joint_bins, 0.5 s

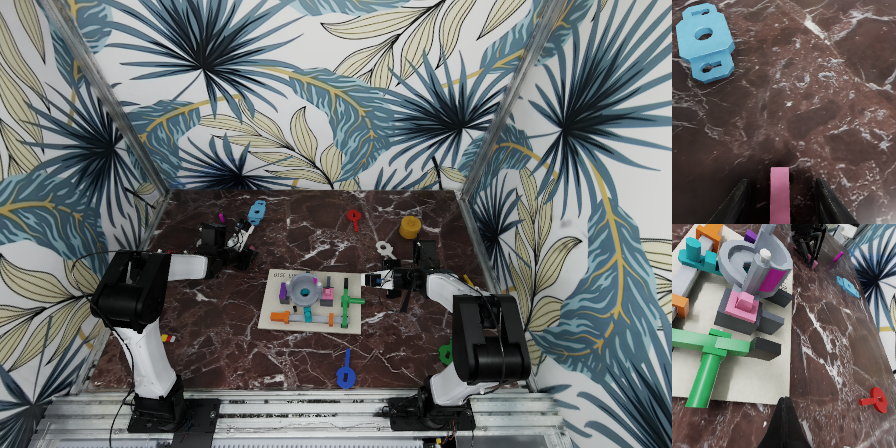R joints 1 90 42 -9 -51 -90, 325 -168 91, 33 79 -52, 85 0 53, 0. L joints -7 113 56 12 15 14, 462 203 14, 63 -34 -70, -47 -88 2, 45. Camera -113 -65 890, 62 -1 -79, -1 -100 1

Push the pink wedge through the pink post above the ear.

116 119 146 97 138 146 0 127 128 130 128 127 127 0
